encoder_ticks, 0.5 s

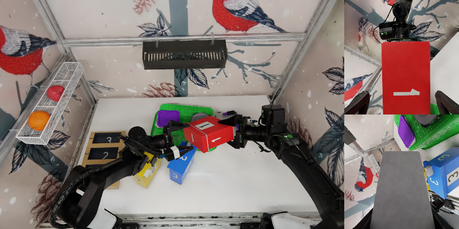R joints 8 70 61 -27 -52 83, 307 -131 282, 39 84 -37, -50 -14 -85, 62. L joints -28 86 41 57 57 51, 273 0 286, 9 -99 11, -49 -14 -86, 89. Camera -109 48 894, 63 2 -78, 0 -100 -3
2138,2843,2746,1746,1454,2997,62,1735,3028,2515,2702,2691,2623,89

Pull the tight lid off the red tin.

2138,2843,2746,1745,1454,2997,21,1698,3043,2541,2654,2643,2645,90
